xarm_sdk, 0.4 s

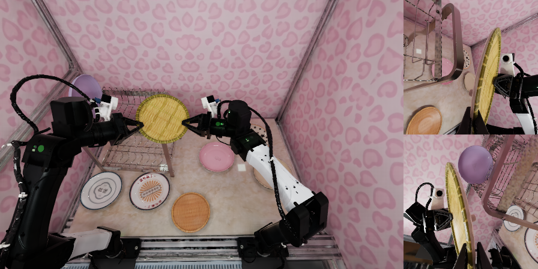R 315 -4 429, 20 98 -3, 33 -10 -94, 9. L 281 144 457, 59 -69 -40, -15 -59 79, 5. Camera -122 -60 890, 64 0 -77, -1 -100 -1
right.set_servo_cartesian([315.2, -3.8, 429.0, -92.1, -20.3, -10.8])
right.set_gripper_position(84)
left.set_servo_cartesian([280.9, 144.3, 457.5, 117.1, -27.3, 27.4])
left.set_gripper_position(46)

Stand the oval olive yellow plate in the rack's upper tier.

right.set_servo_cartesian([310.7, -21.0, 427.4, -92.1, -20.2, -10.6])
right.set_gripper_position(234)
left.set_servo_cartesian([281.8, 144.9, 458.1, 116.9, -27.5, 27.3])
left.set_gripper_position(0)
